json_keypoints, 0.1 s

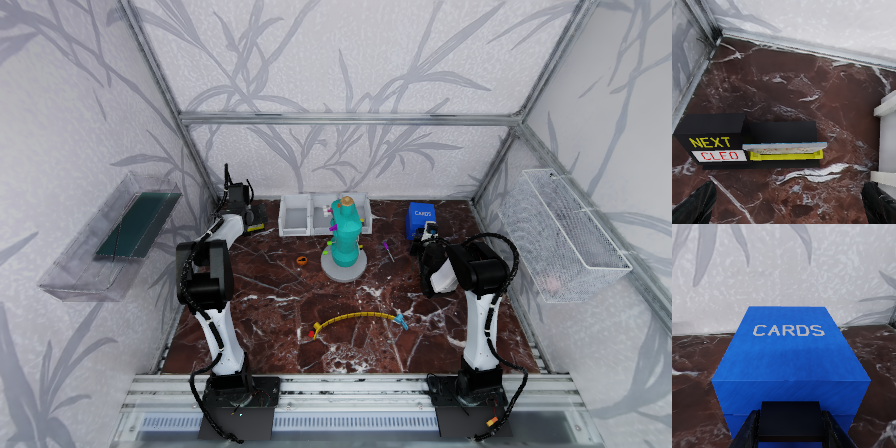R 504 -277 72, 99 -12 -12, -12 -99 0, 36. L 539 375 126, 67 19 -72, 27 -96 -1, 88. Camera -120 57 887, 63 -1 -77, 0 -100 1
{"right": {"points": [385.6, -262.1, 86.4, 507.2, -248.7, 71.8, 500.4, -304.3, 71.6]}, "left": {"points": [459.1, 351.9, 211.9, 553.9, 323.1, 125.2, 524.6, 427.3, 126.2]}}

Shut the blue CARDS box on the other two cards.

{"right": {"points": [385.6, -262.1, 86.4, 508.2, -240.8, 71.8, 499.4, -312.3, 71.6]}, "left": {"points": [458.9, 352.2, 211.8, 548.2, 342.5, 125.2, 530.0, 408.0, 125.8]}}
